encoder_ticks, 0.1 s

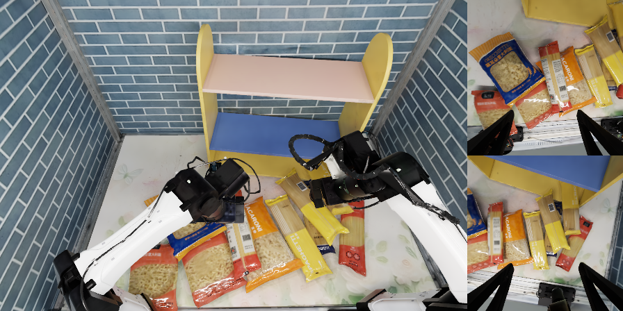R joints 27 78 94 -82 8 14, 259 -197 277, 41 7 -91, 18 -98 1, 92. L joints -48 84 89 -77 -12 -45, 230 98 233, 36 -9 -93, -4 -100 8, 92. Camera -114 59 882, 64 0 -77, -1 -100 -1
2354,2930,3113,1118,2135,2209,92,1498,3009,3066,1176,1915,1536,92

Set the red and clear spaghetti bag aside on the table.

2354,2930,3113,1118,2135,2209,92,1449,3047,2919,1367,1943,1350,92
